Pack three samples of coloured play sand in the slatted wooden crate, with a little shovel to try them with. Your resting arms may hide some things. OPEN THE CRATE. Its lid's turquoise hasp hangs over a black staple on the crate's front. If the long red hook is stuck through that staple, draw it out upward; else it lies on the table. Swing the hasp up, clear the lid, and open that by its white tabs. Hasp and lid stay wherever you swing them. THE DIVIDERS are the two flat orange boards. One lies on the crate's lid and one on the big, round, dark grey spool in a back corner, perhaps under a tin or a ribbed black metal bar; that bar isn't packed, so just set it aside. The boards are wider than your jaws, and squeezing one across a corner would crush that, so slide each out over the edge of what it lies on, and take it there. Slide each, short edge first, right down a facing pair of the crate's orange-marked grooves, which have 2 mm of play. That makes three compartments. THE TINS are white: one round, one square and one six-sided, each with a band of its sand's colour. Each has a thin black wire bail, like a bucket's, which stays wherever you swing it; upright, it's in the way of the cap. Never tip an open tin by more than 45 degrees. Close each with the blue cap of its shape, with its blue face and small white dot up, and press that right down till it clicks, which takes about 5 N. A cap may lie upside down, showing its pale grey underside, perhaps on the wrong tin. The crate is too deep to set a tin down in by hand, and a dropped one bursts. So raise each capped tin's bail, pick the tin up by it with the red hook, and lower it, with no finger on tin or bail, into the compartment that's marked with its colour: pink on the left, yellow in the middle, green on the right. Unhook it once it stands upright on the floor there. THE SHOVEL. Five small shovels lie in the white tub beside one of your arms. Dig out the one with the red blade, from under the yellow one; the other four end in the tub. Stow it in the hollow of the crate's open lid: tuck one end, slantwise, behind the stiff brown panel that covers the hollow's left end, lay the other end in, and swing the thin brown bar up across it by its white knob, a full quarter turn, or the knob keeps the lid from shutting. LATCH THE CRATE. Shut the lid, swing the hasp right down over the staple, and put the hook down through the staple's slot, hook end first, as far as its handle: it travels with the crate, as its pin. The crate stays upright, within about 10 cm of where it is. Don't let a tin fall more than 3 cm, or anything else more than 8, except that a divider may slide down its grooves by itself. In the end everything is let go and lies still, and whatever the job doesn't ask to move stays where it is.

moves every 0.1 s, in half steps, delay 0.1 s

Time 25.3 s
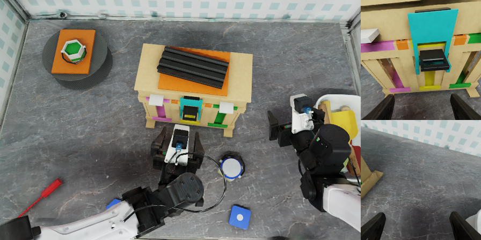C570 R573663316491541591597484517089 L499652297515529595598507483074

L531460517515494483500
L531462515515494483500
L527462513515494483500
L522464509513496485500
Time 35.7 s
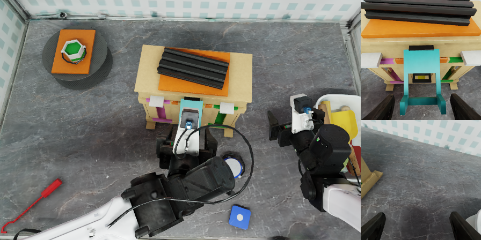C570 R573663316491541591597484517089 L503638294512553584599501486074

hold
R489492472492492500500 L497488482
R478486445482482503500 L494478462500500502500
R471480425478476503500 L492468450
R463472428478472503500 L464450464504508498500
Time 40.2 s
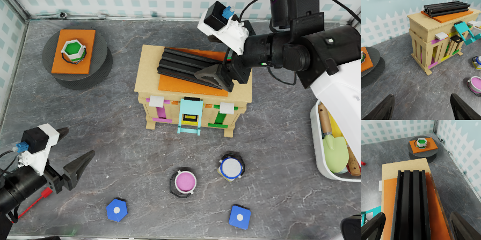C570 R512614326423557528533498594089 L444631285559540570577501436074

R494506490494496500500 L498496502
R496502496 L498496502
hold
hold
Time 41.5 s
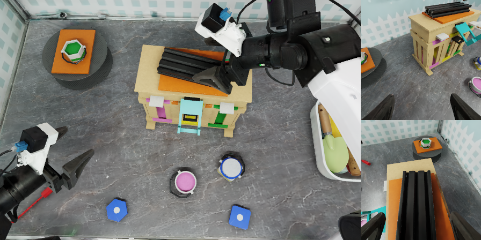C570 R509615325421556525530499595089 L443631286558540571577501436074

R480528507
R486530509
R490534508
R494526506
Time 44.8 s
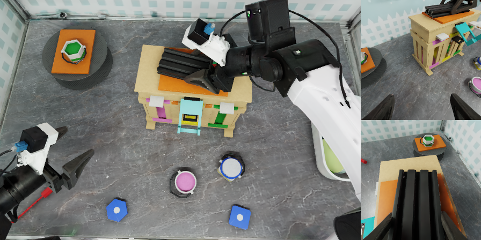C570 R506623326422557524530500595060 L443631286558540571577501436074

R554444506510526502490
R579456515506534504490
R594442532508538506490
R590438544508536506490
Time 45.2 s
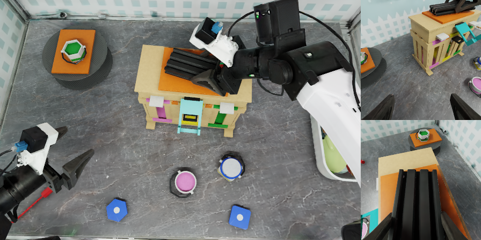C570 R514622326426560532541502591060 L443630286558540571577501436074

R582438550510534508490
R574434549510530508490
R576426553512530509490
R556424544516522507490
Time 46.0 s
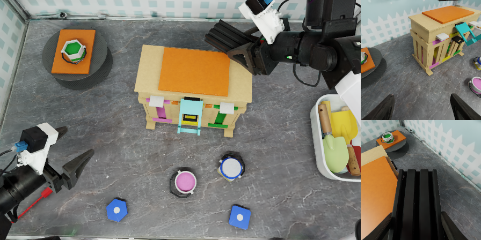C570 R535619339437558552566506575060 L443630286558540571577501436074

R586464550527532517490
R578464541529530517490
R574460537533528517490
R572458533537528514490
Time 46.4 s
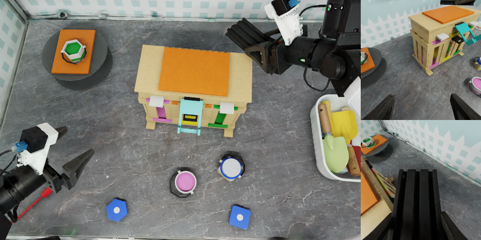C570 R547626344442553562577509563060 L443630286558540571577501436074

R575476529533530515490
R557462527531522511490
R549460530530520507490
R548458534532518505490
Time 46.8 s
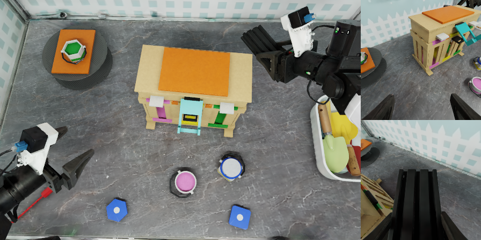C570 R556635345449550570584513552060 L443630286558540571577501436074

R553482532528522503490
R547476528524518501490
R543486532522518497490
R540498538522516495490
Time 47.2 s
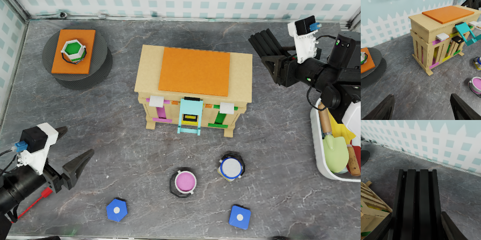C570 R561640346455548575588512546060 L443630286558540571577501436074

R542526538518518493490
R538522534514514495490
R532526537512514493490
R526520541514512489490
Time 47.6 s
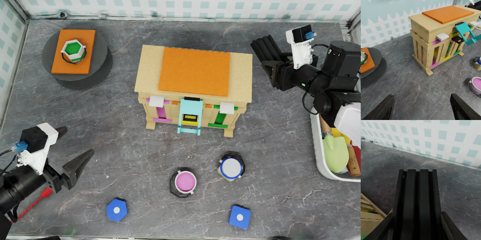C570 R564651347460551576591511541060 L443630286558540571577501436074

R524530545513512487490
R520520537512510489490
R518528537511510487490
R514528539513510487490
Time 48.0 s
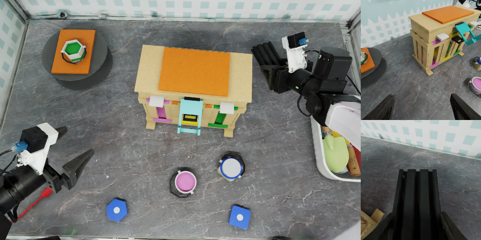C570 R567661349466556576593508535060 L443630286558540571577501436074

R512534546513508485490
R512524540513508487490
R514514537513506487490
R512498540518504489490
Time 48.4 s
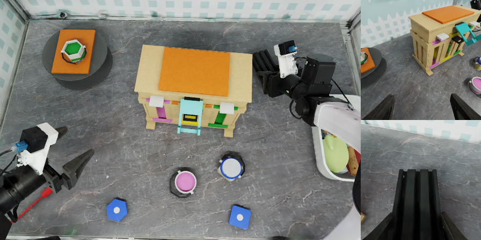C570 R567673351472560575595505531060 L443630286558540571577501436074

R510494542518504491490
R508492540518502491490
R506486536518500493490
R504478536520500495490
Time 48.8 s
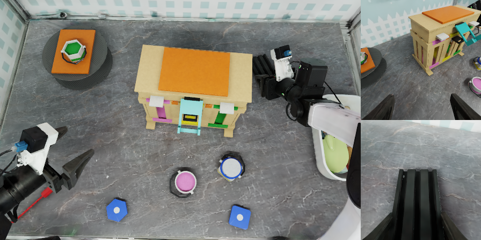C570 R568678352475561575595503530060 L443630286558540571577501436074

R503480532518500495490
R503484530516500497490
R505488526514500497490
R505494522510500498490
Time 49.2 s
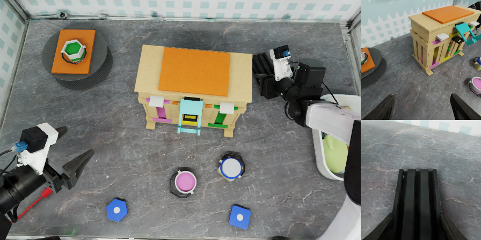C570 R568679353475558577595501530060 L443630286558540571577501436074

R505496520508500498490
R505496516508500498490
R505496516506500498490
R505494514506500498490
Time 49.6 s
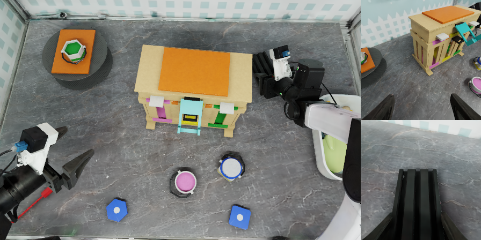C570 R568679354475557578595501530060 L443630286558540571577501436074

R505494514
R505494514
R505494514
R505494512
R503494512
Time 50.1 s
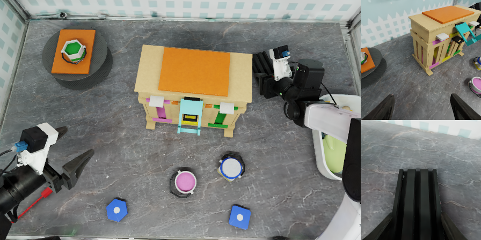C570 R568679355475557579595500530060 L443630286558540571577501436074

R504494510
R502494508
R502494504
R502494502
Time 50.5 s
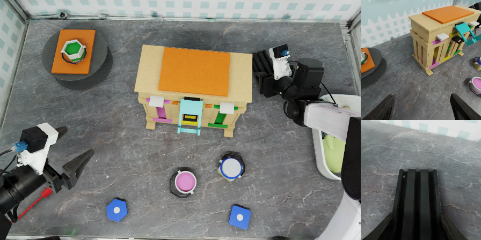C570 R568679355475556579595499530060 L443630286558540571577501436074

R502494502
R500494502
R500494502
R500494502
R500494502
R500494502
R500494502
R500496502
R500496502
R500496502
R500496502
R500496502
R500496502
R500496502502500500520
R498496502502498500520
R500496502500498500519
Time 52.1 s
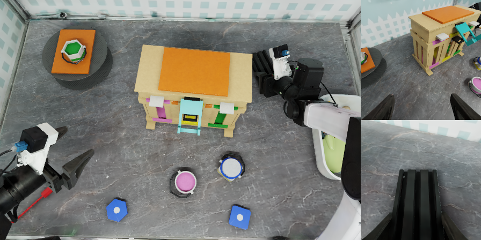C570 R568678356475555580595499530078 L443630286558540571577501436074

R500502496
R498508492
R498512490
R498512490
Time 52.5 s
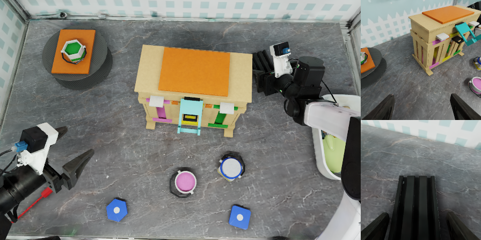C570 R568677357475554580595498531079 L443630286558540571577501436074

R498510490
R498508492
R500506494
R500502496
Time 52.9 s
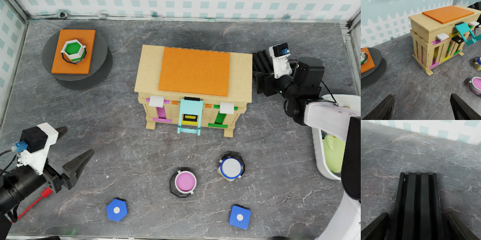C570 R568678356474556579595499531079 L443630286558540571577501436074

hold
hold
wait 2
R505478480498500500500 L506492510497496482500
R508458462494498500500 L513484519492492466500
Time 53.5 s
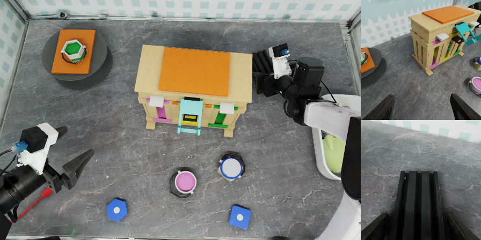C570 R567678354474557578595500532079 L443630286558539572578498438074

R500434446494490502500 L515484525490490460493
R492416446498484502500 L519490523488492460493
R484418445498478504500 L517490519488492462500
R477432441496476504494 L517490517490494462500
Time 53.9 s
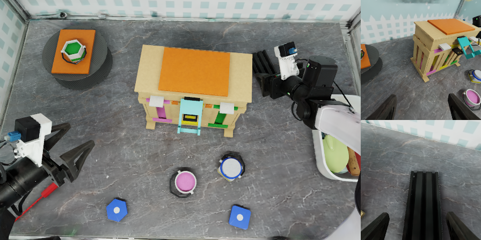C570 R566664348468556576592500538078 L445629290560533573580480443068

R475444437492474504494 L515490517490494464500
R477446435492474502500 L515492515490494464500
R482462449492480502500 L513492511493496474500
R482458449494480502500 L514492509495496474492
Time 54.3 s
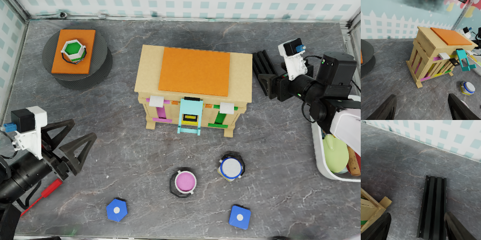C570 R563654341460556573588501548074 L446629292562529573578466448068

R482454447494480502500 L515492511493496474492
R479440443494476502500 L513496515491494470500
R484446457498482502500 L509498514493494476500
R484440459498480502492 L507496514495494476500
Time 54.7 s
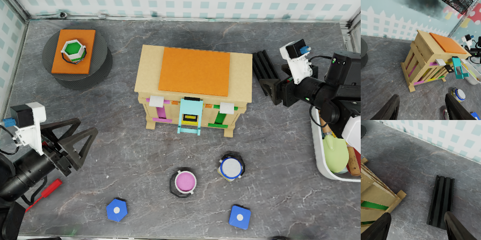C570 R561647334453557567583503556074 L448628294564525573574453452060

R482436457498480504492 L509494514495492474500
R482424451498476504500 L509494516493490472500
R484434461500482504500 L507494514495492478500
R480432459502480504500 L503492518495490476492
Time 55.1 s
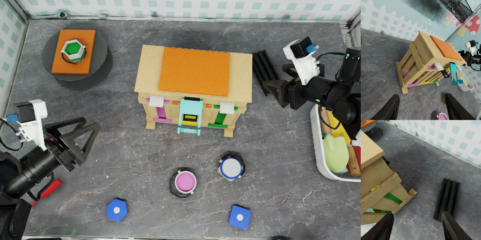C570 R558637328446556563577503564067 L450629295565521573568441457060

R478436453498476504500 L503492520493490474492
R476428449498474504500 L507494520493488470500
R466418449502468504500 L507492522490486464500
R458418446502462506500 L507488524490484460500
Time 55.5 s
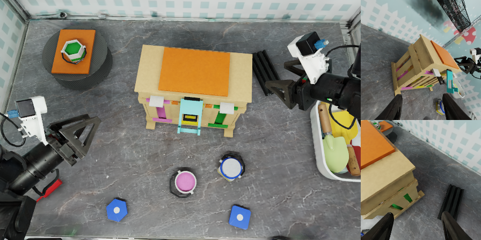C570 R555627323439555557569503572067 L452629298564517575561430463053

R462442456500468504500 L503486522493486468500
R454458464498462506492 L503484522492486464492
R445470470496458506492 L503484524490484460492
R431480483496450506491 L507488526486482455492
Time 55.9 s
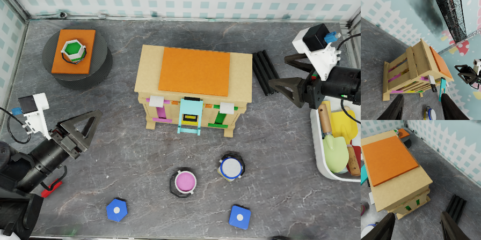C570 R551616319430552549557500582060 L454628300563512577549417472045

R424496491496446506495 L507488526486482451500
R424508493494444506492 L505486528486480451500
R426512493492444506494 L503484528486480449500
R447508488492460506500 L499484520492484462500
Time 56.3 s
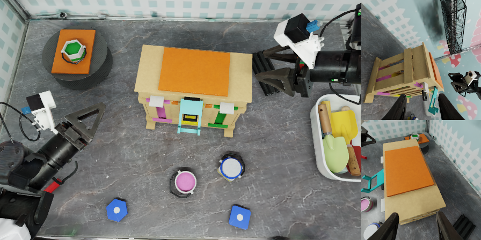C570 R540614322419551530533498594050 L457629304560507580531406486042

R453508488494466506500 L499484516492484466500
R460508490494470504500 L499486514493486468500
R456506502498470504500 L503492514493488470500
R466512498494478504500 L499496512495490478500
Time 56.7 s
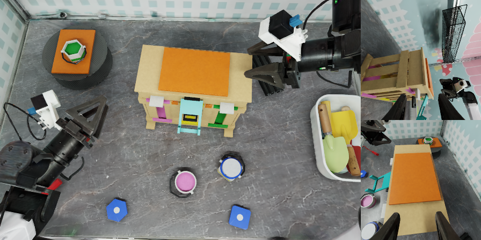C570 R534614324415550519518495598050 L458628306557504582516402493042

R479524489490486504500 L498494510497490482500
R489526484488492505500 L498492506499492484500
R490528490490494504500 L502494506499492484500
R490534490488496505500 L500496506497492486500
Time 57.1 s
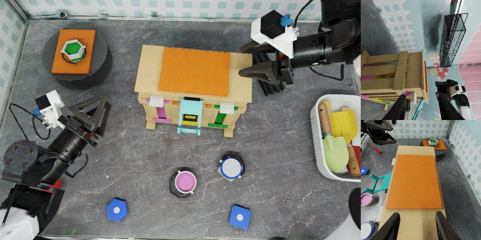C570 R532616323415550514514495599050 L459628308555502584508400497042

R490534494490496504500 L500498506497494486500
R490530496492496504500 L500496506497494486500
R490522496494496504500 L500496506499494488500
R490518496494496504500 L500494504502494492500
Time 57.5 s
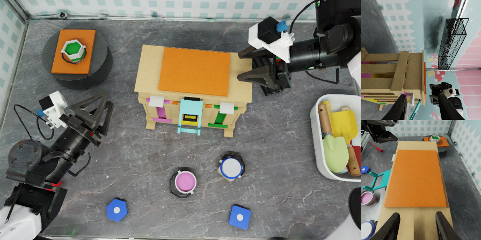C570 R532619324415551513513496599050 L460629308554502584503400501042

R490514494494496504500 L498492502504494494500
R490512494492498504500 L496492502504496496500
R490512492492498504500 L496494500504496498500
R490510492492498504500 L496494500
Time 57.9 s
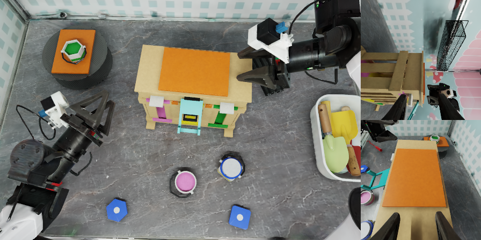C570 R532620324415550514513496599050 L460628309553501585500400501042

R490508492492498504500 L496496500
R492504492492498504500
R494504494494498504500
R498506496494500502500 L500504498
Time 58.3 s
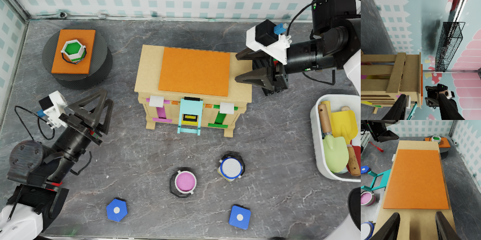C570 R531620323414549512512496599050 L459627309552499586500400499042

R498508498 L502504498
R500506500
hold
hold
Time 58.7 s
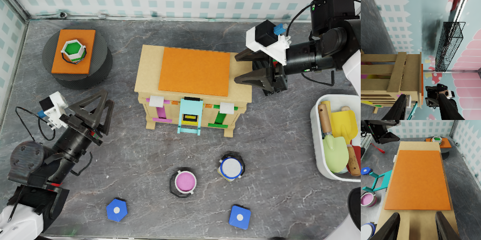C570 R531621323413549512512498599050 L460628309552500586500400499042

hold
hold
hold
hold
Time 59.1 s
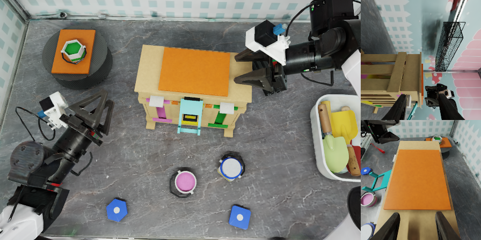C570 R531621323414549511512499599050 L460628309552500586500400499042

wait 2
R500502502
R500508504
R500512504
R500518502
R500522502
R500524502
R500520504
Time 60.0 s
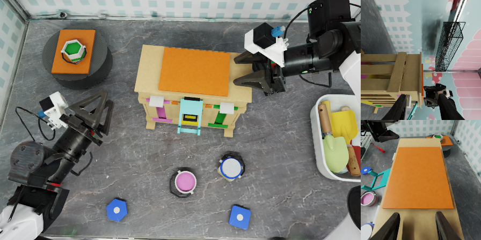C570 R531624323414549511512500599050 L460628309552500586500400499042

R500518502
R500518502
R500518500
R502514500
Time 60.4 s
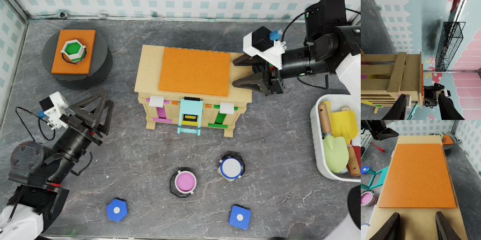C570 R530626323412547510512501599050 L460628309552500586500400499042

R500500500500500500500
R500500500500500500500
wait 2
R498500504504502496500
R498500504506504492500
R480498507506504492500
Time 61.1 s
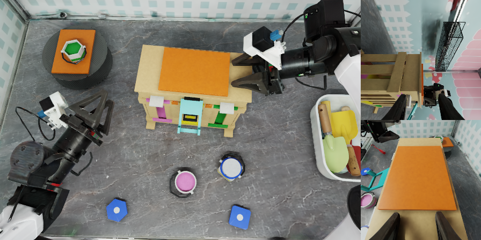C570 R530626323412546510512501599050 L460628309552500586500400499042

R464498510506504494500
R454496508506504494500
R452498508506504494500
R454498510506504494500
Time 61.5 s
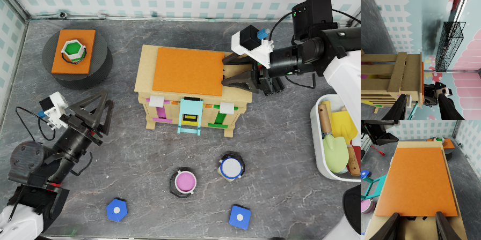C570 R521626324412547509511501599050 L460628309552500586500400500042

R454498510506506494500
R454498512506506494500
R455498514506506496500
R473498513506506496500
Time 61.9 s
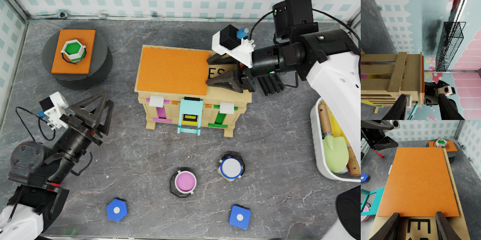C570 R513625324412548509510501599050 L460628309552500586500400500042

R475500515506506496500
R477500517506506496500
R473502517506506496500
R479502517506504496500
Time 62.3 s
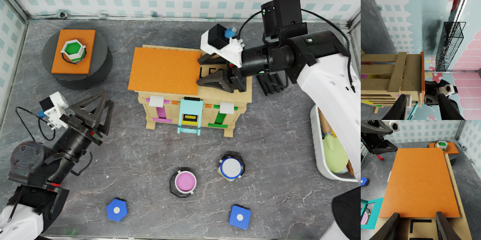C570 R509625323413548509511502599050 L460628309552500586500400500042

R483500519508504498500
R487500519508504498500
R485498517508504498500
R481498517508504498500
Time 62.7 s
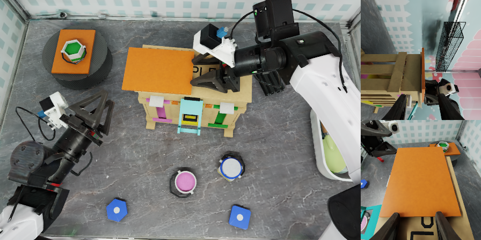C570 R507625324413548508511502599050 L460628309552500586500400500042

R481500517508504498500
R483500517508504498500
R491498518508504496500
R495498518510504496500
